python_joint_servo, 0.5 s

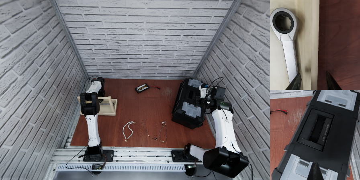R joints -19 67 69 -51 -10 -11, 312 -385 248, 66 -5 -75, -8 -100 0, 0. L joints 6 136 113 -67 -12 -84, 454 380 27, -2 20 -98, 100 -1 -2, 42. Camera -119 65 891, 63 -1 -78, 0 -100 1
right.servo_j([-0.324, 1.175, 1.204, -0.893, -0.174, -0.197])
right.gripper.move(0.000)
left.servo_j([0.099, 2.366, 1.974, -1.173, -0.204, -1.472])
left.gripper.move(0.042)

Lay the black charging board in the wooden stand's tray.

right.servo_j([-0.322, 1.176, 1.201, -0.893, -0.172, -0.200])
left.servo_j([0.098, 2.369, 1.986, -1.181, -0.208, -1.472])
